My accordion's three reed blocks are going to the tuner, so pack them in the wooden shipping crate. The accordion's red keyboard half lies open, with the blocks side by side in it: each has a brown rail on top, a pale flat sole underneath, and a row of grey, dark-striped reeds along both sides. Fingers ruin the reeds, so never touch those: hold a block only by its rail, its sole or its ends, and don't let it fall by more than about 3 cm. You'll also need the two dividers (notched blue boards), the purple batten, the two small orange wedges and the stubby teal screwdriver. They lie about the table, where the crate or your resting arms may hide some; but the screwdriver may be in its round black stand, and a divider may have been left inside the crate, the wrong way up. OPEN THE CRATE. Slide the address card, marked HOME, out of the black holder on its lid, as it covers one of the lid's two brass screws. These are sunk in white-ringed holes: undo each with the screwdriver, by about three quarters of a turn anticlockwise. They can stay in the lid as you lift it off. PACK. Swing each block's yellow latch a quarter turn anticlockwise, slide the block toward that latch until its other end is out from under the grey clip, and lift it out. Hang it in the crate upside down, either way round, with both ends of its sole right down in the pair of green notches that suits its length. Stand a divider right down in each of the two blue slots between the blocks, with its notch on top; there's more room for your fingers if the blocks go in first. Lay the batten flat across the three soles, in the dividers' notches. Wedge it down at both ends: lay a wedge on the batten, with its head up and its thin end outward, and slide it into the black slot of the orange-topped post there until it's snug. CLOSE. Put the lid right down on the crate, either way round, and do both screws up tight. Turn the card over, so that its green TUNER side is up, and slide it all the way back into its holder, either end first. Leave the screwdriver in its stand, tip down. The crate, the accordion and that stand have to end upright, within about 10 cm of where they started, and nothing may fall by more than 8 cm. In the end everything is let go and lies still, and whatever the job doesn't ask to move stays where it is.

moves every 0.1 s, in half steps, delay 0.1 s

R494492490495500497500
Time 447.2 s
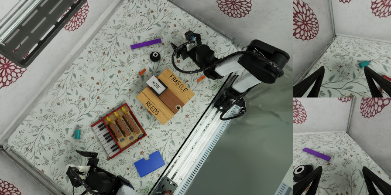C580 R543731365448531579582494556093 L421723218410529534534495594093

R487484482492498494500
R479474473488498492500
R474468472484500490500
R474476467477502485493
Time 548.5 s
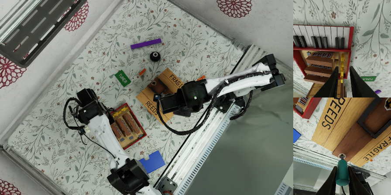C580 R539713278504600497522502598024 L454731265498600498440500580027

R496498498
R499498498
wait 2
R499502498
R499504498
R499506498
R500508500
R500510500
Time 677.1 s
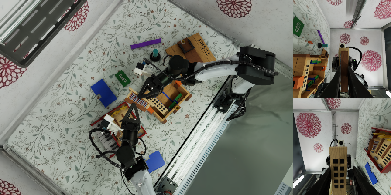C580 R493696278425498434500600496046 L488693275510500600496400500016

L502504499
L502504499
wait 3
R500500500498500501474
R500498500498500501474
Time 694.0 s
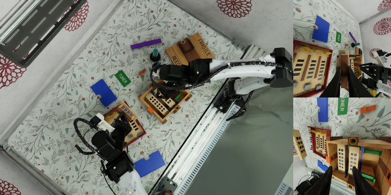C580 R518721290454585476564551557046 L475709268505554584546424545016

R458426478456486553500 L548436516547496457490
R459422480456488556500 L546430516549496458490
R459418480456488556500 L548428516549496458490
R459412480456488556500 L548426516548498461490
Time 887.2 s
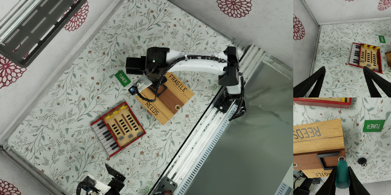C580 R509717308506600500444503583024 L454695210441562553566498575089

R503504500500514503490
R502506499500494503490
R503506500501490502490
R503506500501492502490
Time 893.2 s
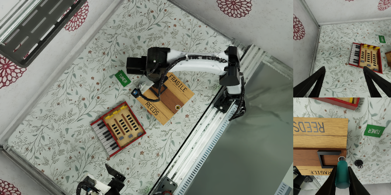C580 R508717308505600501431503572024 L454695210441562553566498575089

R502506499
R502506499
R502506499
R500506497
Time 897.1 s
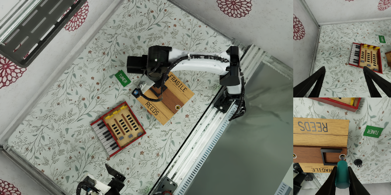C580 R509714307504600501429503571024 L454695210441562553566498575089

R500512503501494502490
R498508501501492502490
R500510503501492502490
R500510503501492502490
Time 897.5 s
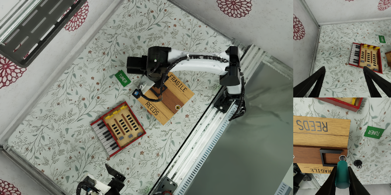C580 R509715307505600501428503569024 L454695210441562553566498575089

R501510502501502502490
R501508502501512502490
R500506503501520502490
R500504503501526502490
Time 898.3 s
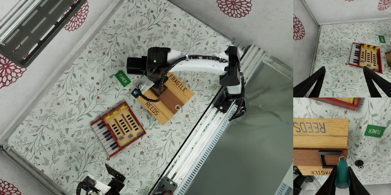C580 R509717307505600500431503572024 L454695210441562553566498575089

R501504502
R501504502
R501504502
R501504502
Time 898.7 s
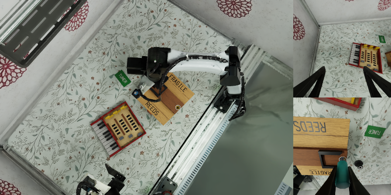C580 R509717307505600501429503571024 L454695210441562553566498575089

R500504503
R500504503
R501504502
R500504503
R501504502
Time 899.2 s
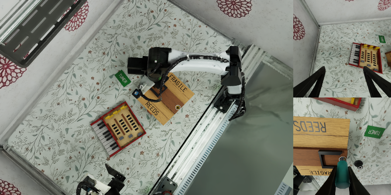C580 R509717307504600501429502571024 L454695210441562553566498575089

R500504500
R500504503
R500500503
R500496503
R500492503
R500488503
R500486503
R500484503
R500480503
R501478502
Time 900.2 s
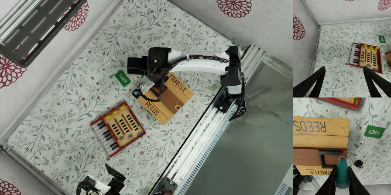C580 R509717308504600501429503571024 L454695210441562553566498575089

R500478500
R502478499
R500478500
R500480500
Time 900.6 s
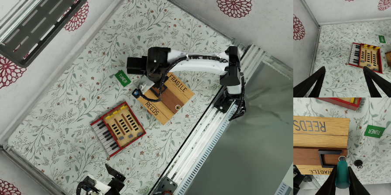C580 R509716308505600501429503571024 L454695210441562553566498575089

R500480500
R500480500
R502484499
R503490500
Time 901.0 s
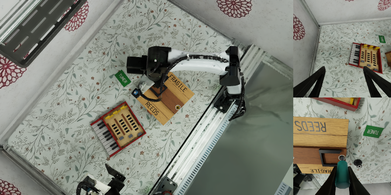C580 R508715308504600501429502571024 L454695210441562553566498575089

R503496500
hold
hold
hold
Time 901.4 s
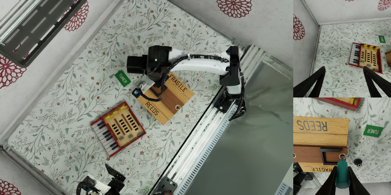C580 R509714308505600501429502571024 L454695210441562553566498575089

hold
R499502498
hold
R499506498
R499506498
R499508498
R499510498
R499512498500498500490
R500514500500494500490
R502514499500492500490
R502514499500490500490
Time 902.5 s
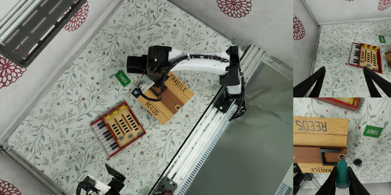C580 R509715308505600501429502570024 L454695210441562553566498575089

R499510498500488500490
R499508498501488502490
R499508498498502501490
R500508500500516500490
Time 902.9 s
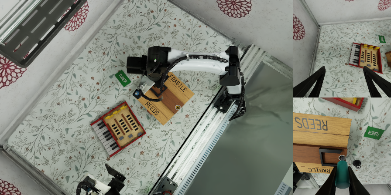C580 R508716308505600501426503567024 L454695210441562553566498575089

R502510499500526500490
R502510499500534500490
R502512499500516500490
R502510499500494500490
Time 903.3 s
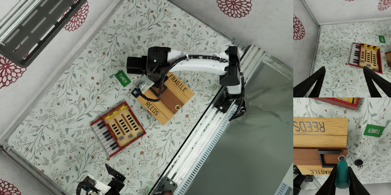C580 R509716308505600501432503573024 L454695210441562553566498575089

R502508499500490500490
R502506499500492500490
R502506499
R502506499
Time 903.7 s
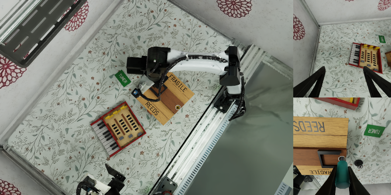C580 R509717308505600501430503572024 L454695210441562553566498575089

R502506499
R502506499
R502504499
hold
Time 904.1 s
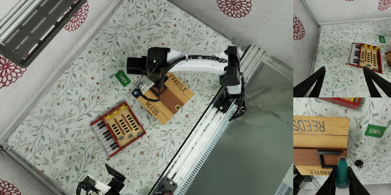C580 R509717308506600501430503571024 L454695210441562553566498575089

hold
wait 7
R499500498
R500504500
R500504500498544501490
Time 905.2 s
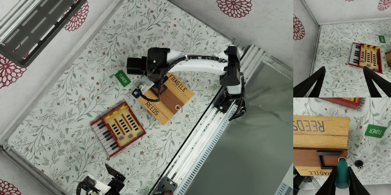C580 R509718308505600501430503571024 L454695210441562553566498575089

R499504498498590501490
R499504498498628501490
R499504498497648500490
R499504498497658500490
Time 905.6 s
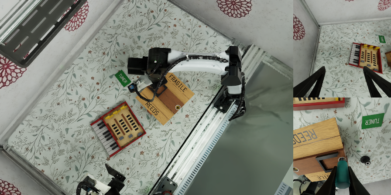C580 R510718307504600500461502592024 L454695210441562553566498575089

R499502498497664500490
R497502500499666498490
R497504500499668498490
R498502501499646498490
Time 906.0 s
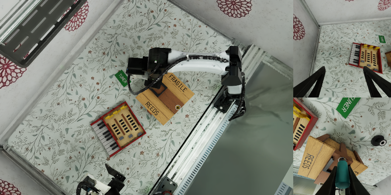C580 R511718305502600496534503594024 L454695210441562553566498575089

R497502503499626498490
R498502504500610497490
R498502501500602497490
R498502501502578499490
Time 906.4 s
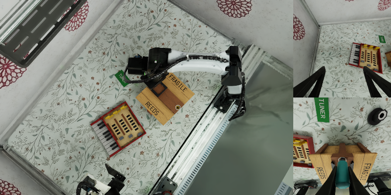C580 R511718303500600495579503561024 L454695210441562553566498575089

R497502503502556499490
R491502502501538502490
R491502502501530502490
R493502501501524502490
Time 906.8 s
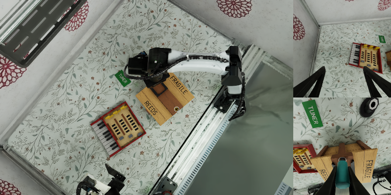C580 R512718303501600496589502545024 L454695210441562553566498575089

R491502502500522503490
R491502502500518503490
R493502501500514503490
R493502501501510502490
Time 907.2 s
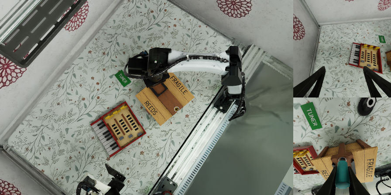C580 R512718303500600496592502540024 L454695210441562553566498575089

R494502500500508500490
R496502501
R496502501
R494502500
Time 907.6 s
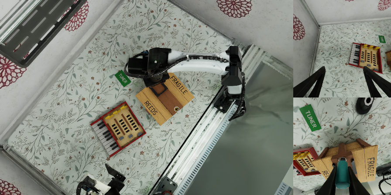C580 R512718303500600496594502535024 L454695210441562553566498575089

R494502500
R497502500
R496502501
R496502501
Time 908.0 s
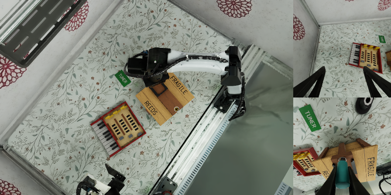C580 R512718303501600496594501535023 L454695210441562553566498575089

R497502500
hold
R497500500500492503490
R497496500500484503490
R500494500500478503490
R500492500500474503490
R500492500500476503490
R500490500501478502490
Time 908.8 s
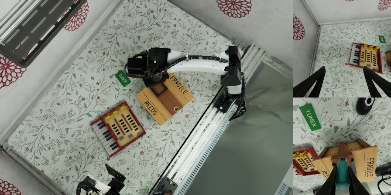C580 R512718303501600496593501538023 L454695210441562553566498575089

R500488500501480502490
R500484500501482502490
R500484500500482503490
R500482500500482503490
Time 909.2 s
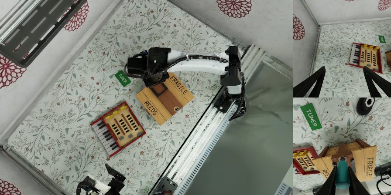C580 R511717303500600496592501539023 L454695210441562553566498575089

R504482499500482500490
R507476499500482500490
R507474499500482500490
R507474499500482497490
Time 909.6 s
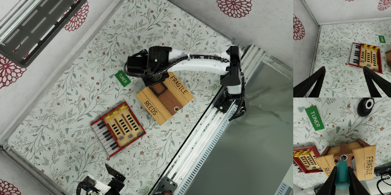C580 R510714303498600496592504539023 L454695210441562553566498575089

R516484500500482494490
R523494499499482490490
R530502498500482487490
R530502498500482487490
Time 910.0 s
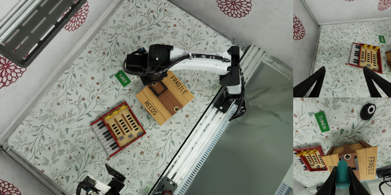C580 R507712303494600496592507539023 L454695210441562553566498575089

R527502498500482487490
R527502498500482487490
R523502499499484490490
R516500500500488494490
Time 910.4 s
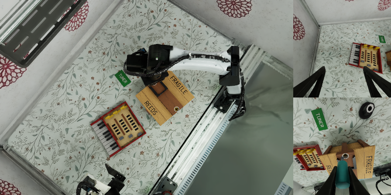C580 R510712303497600496591504542023 L454695210441562553566498575089

R508500501500492497490
R506500500
hold
hold
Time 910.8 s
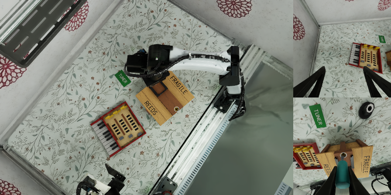C580 R511712303500600495589502546023 L454695210441562553566498575089

hold
R503492500
R504486502
R505480503500502503490
R501474504
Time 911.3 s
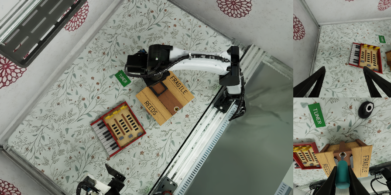C580 R512712303501600495589501546023 L454695210441562553566498575089

R501472502501492510490
R503470497502484511490
R509476489501470510490
R513478481501458510490
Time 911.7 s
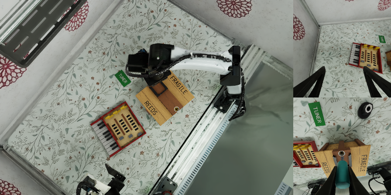C580 R513710303501600495587502550024 L454695210441562553566498575089

R512484477501450510490
R511486472502444509490
R509486471501440510490
R509488471501440510490
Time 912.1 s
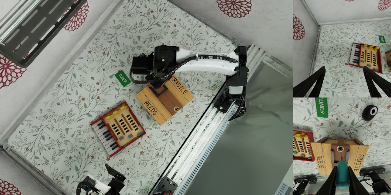C580 R517710301502600495573502568024 L454695210441562553566498575089

R511488472501440510490
R509486471501440510490
R509486471501438510490
R509488471499438508490
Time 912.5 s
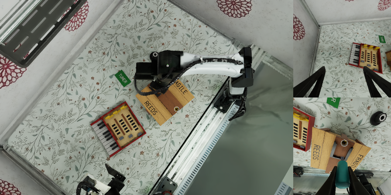C580 R520710298503600496550502586024 L454695210441562553566498575089

R511488472499440508490
R511488470499440508490
R511490470499440508490
R512490468499438508490
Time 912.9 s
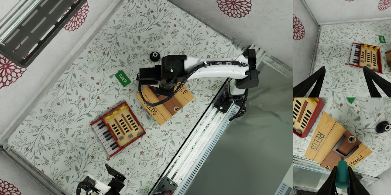C580 R523710295505600497523502597024 L454695210441562553566498575089

R512490471499438508490
R512490471499440508490
R512490471499440508490
R511490470499440508490
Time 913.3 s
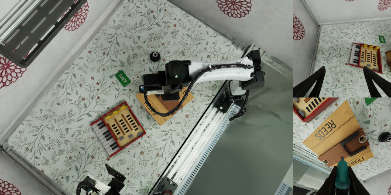C580 R526710292506600498494503600024 L454695210441562553566498575089

R512490471499440508490
R512490471498440507490
R513492473498440507490
R512492471498440507490
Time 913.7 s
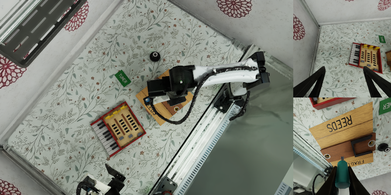C580 R528709289506600499465503594024 L454695210441562553566498575089

R515494471498438507490
R514492470498438507490
R515492471498440507490
R514492470498440507490
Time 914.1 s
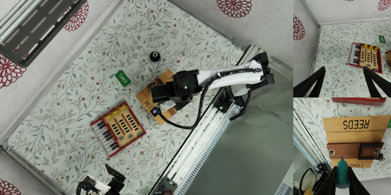C580 R530709285507600501439504579024 L454695210441562553566498575089

R516494470500440506490
R515494471500440506490
R513498473500442506490
R512500477500448506490
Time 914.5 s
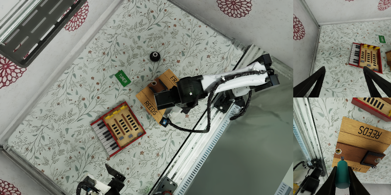C580 R532709281506600502419504558024 L454695210441562553566498575089

R508502482500460506490
R504504489500474506490
R499508493500484506490
R496510495500490506490
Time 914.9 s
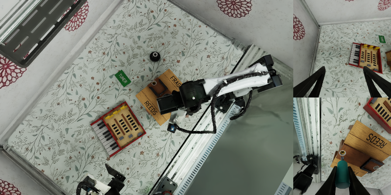C580 R534711279506600503409505542024 L454695210441562553566498575089

R495512494498494507490
R495508494498496507490
R495502494498496507490
R495496494498498507490
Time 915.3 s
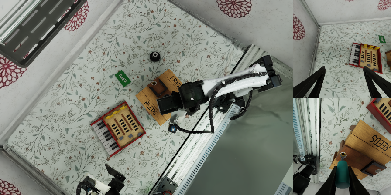C580 R534714279507600503408505539024 L454695210441562553566498575089

R495494494498498507490
R498494494500498506490
R499494496
R499494496
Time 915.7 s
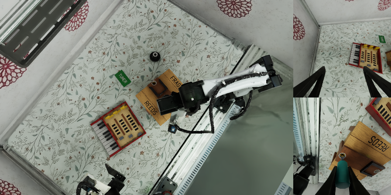C580 R533713278505600503408504539024 L454695210441562553566498575089

hold
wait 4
R500502500500496500490
R500504500500492500490
R500506500500488500490
